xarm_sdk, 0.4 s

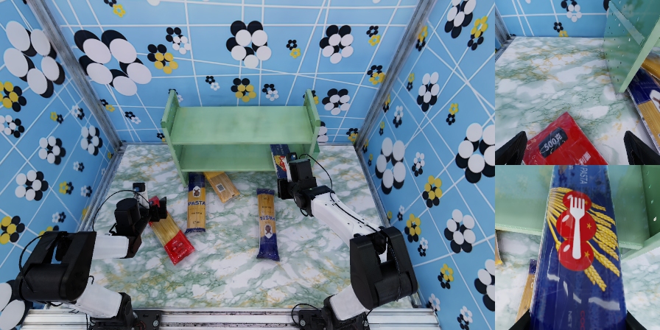R 413 -201 144, 70 10 -70, 15 -99 2, 62. L 381 301 84, 90 0 -43, 1 -100 2, 93. Camera -115 -54 886, 64 0 -77, 0 -100 0
right.set_servo_cartesian([413.1, -201.5, 143.8, 178.6, -45.2, 9.8])
right.set_gripper_position(564)
left.set_servo_cartesian([381.4, 300.5, 84.2, 177.4, -64.6, 2.7])
left.set_gripper_position(850)

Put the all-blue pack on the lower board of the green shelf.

right.set_servo_cartesian([475.4, -191.8, 174.5, 180.9, -59.2, 5.3])
right.set_gripper_position(191)
left.set_servo_cartesian([381.5, 300.5, 84.3, 177.5, -64.6, 2.7])
